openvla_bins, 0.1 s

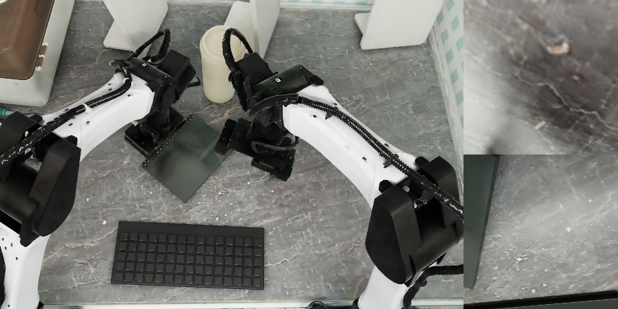R 29 22 809, -24 49 84, 92 38 5, 92. L -158 -25 906, -12 36 93, 63 -69 35, 59. Camera 851, 7 -38 -92

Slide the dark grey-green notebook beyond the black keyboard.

125 127 128 128 128 128 251 125 124 126 128 128 128 165
